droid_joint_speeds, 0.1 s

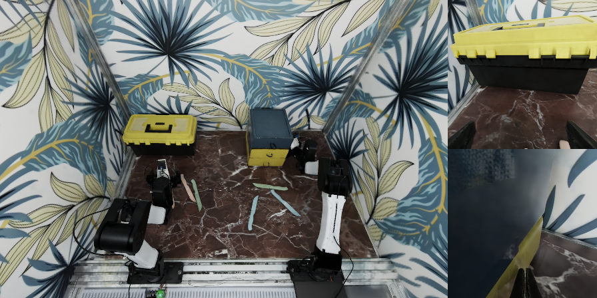R joints -8 143 84 43 -35 -9, 616 -287 49, 85 48 -22, 50 -87 0, 2. L joints -6 91 19 60 -20 2, 392 317 123, 95 23 -20, 21 -97 -11, 93. Camera -105 59 902, 62 -2 -78, -1 -100 1

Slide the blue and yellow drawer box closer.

[0.16, 0.04, 0.01, 0.06, -0.05, -0.01, 0.97, 0.00, 0.00, 0.00, 0.00, 0.00, 0.00, 0.00]
